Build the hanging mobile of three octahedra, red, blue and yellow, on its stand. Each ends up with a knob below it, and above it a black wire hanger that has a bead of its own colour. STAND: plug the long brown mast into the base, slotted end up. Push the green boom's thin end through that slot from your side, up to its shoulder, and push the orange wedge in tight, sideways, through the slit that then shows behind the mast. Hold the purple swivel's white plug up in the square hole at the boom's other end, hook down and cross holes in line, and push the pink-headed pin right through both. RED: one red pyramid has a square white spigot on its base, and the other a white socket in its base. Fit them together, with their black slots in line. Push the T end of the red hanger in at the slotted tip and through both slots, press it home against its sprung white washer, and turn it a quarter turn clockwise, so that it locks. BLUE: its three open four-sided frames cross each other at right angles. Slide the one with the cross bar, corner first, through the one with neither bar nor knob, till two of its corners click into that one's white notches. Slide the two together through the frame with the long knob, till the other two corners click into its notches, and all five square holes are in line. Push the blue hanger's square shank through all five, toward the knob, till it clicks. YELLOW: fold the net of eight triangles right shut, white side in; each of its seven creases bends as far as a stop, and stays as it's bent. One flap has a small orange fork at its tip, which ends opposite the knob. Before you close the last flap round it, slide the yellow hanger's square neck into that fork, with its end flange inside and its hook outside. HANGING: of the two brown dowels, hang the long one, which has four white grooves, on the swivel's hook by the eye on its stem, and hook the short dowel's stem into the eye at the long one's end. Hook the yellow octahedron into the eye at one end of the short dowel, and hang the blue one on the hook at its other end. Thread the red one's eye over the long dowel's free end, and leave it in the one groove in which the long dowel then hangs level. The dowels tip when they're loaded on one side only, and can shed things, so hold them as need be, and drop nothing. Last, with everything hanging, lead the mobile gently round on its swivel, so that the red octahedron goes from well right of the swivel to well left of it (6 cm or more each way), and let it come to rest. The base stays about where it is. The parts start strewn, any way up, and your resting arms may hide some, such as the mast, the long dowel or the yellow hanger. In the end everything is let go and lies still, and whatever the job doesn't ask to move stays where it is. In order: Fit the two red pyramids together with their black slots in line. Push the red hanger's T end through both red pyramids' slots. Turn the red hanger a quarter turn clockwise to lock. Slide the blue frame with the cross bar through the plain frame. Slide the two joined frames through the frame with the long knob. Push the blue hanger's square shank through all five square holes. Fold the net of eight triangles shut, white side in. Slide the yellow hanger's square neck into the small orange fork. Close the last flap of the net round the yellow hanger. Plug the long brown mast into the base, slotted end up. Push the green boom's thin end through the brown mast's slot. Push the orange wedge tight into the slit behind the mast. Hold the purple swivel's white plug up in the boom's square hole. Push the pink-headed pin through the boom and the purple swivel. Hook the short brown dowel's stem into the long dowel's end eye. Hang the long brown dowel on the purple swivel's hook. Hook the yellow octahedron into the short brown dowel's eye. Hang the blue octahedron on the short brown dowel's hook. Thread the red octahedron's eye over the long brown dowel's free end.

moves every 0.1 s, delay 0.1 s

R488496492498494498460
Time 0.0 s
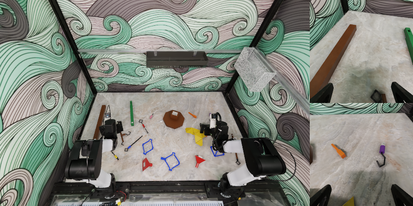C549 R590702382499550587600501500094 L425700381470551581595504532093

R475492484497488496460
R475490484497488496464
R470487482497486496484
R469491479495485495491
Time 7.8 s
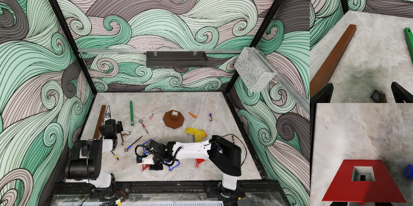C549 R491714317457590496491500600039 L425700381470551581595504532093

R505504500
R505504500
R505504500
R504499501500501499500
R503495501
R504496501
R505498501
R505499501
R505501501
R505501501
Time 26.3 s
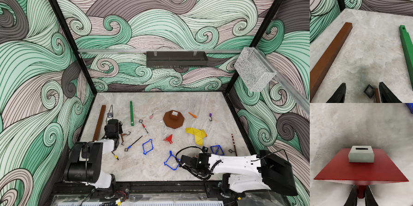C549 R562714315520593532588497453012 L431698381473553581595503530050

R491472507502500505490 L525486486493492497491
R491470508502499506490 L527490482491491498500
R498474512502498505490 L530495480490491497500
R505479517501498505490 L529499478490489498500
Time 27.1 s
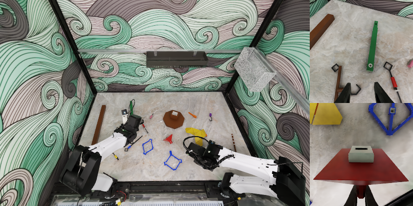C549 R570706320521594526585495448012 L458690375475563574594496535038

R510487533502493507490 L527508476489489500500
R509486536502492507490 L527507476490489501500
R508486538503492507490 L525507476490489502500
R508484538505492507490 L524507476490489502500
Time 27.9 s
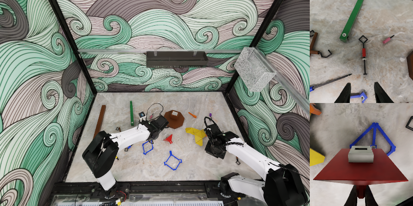C549 R587705332516598514584494446012 L486691366476576560589492545038

R522479529512492501490 L525507474488492503500
R524478528514492500490 L525508473487492502500
R527477527514492500490 L525508473487492503500
R528477527515492499490 L524508473487493503500
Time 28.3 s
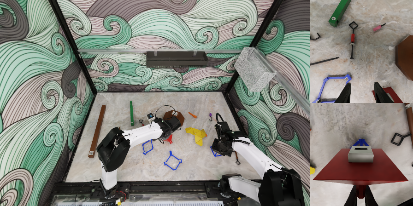C549 R596703334515598515585495447012 L500691362476581554586491551038

R530477527514492498490 L525510472487493504500
R531477528515492497490 L524512472487493504500
R532476529515492497490 L522512473487494504500
R531475531516492496490 L518517474487494505500
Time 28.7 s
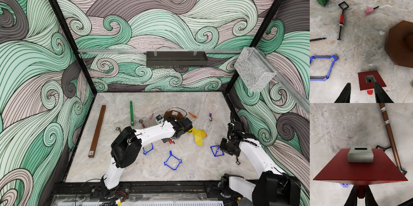C549 R606702334514598517585497447012 L515692358479586547583490555038

R528474532516492495490 L512519476488495506500
R525475532515493495490 L508520478489495506500
R522476531514493495490 L504519479490496507500
R520476529514494495490 L501515481492497507500
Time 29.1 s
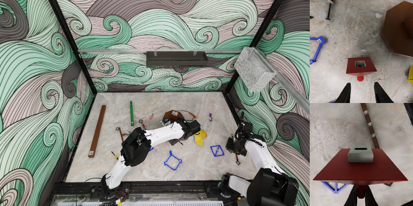C549 R614701335513597520586499449012 L524696354480589541580491559038

R515477528513495495490 L495511485493498507500
R514477527513496495490 L493510486494498508500
R513477527513496495490 L493510487494498508500
R515477527513497495490 L494511487494498508500
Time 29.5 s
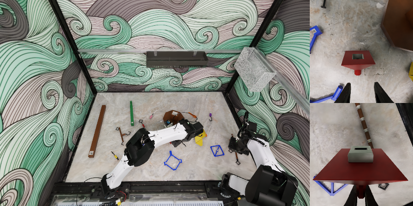C549 R617700336513597522587499451012 L528698353481591538579491561038

R514477527513497494490 L494512486493499508500
R514477527513498494490 L493511486493499508500
R515477526513498494490 L493510487494499508500
R514477526513498495490 L491510487494499508500
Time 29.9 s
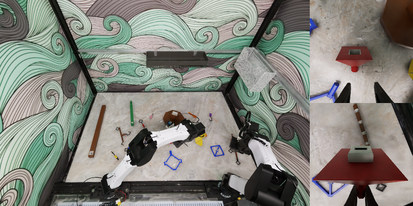C549 R618700336513597522588499452012 L531700352481591536578492562038

R513478526513498495490 L489509488495500509500
R510478526513498495490 L487508489495500509500
R509478526512498494490 L486506490495500509500
R509478525512498494490 L486506490495500509500
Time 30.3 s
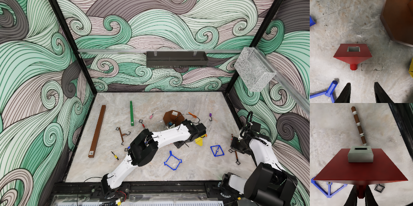C549 R620700336513596523588500452012 L532701351481592535578492562038

R509478525512498494490 L486506490495500509500
R509481522511499495490 L486507490495500509500
R506486516508499496490 L487506491496500508500
R502492509505499498490 L489503493497500506500
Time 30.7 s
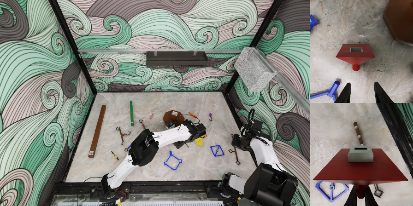C549 R622696341516594530588500452012 L530702350478592534578496562038

R500495504503499499490 L493500495498500504500
R499498502 L495500497
L498500499
hold
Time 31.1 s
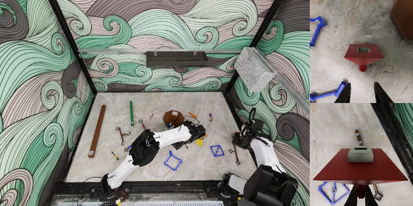C549 R622695343518593533588500453012 L528702349474591532578500562038

hold
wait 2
L498510504500501500500
L496518508500501501500
L494523509499501502500
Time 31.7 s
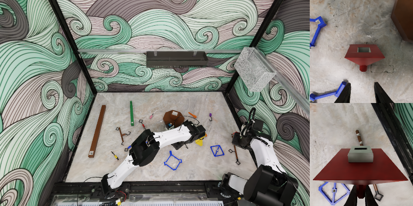C549 R622694343517593534588500453012 L528703349474591531578501562038

L494523509
L494521510
L494518510500502501500
L495515509
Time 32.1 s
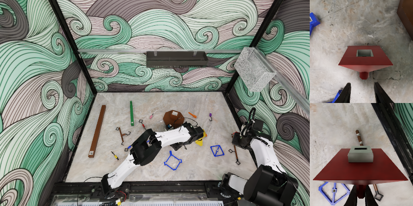C549 R622694343517593534588500453012 L527709350473591531579502562038

L495514508
L495511507
L494511507
L493511507
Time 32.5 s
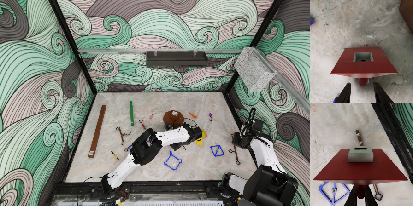C549 R622694343517593534588500453012 L527712351474591531579502561038

L493512508
L493510507
L494508506
L494506505
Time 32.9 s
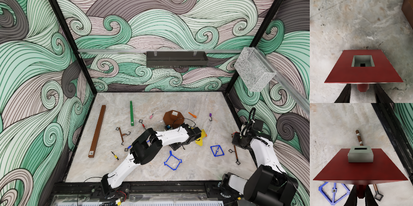C549 R622694343517593534588500453012 L526714352474591531579502561038

L495505505
L494504504
L494504504
L495503504
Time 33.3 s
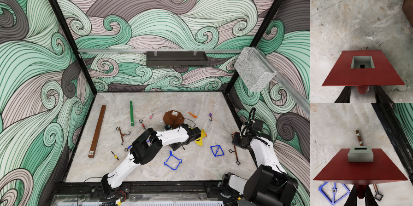C549 R622694343517593534588500453012 L526714352474591531580502561038

L495503504
L495503503
L495503503
L495503503
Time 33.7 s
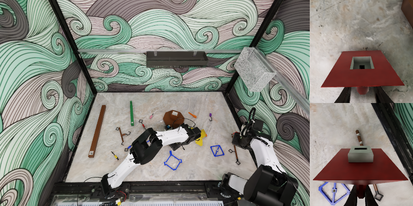C549 R622694343517593534588500453012 L526714352474591531580502560038

L495503503
L495503503
L495503503
L495503503
L495503503
L495503503
L496499504
L496495505501498501500
L495497506
L494499506502498501500
L496501503
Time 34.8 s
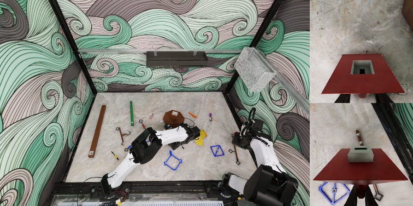C549 R622695343517593534588500453012 L525714353474591531579502561038

L499502500
hold
hold
hold
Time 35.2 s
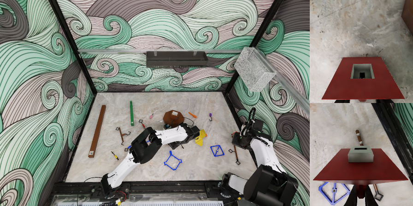C549 R622695343517593534588500453012 L525714354473591532579502561038

hold
hold
hold
hold
hold
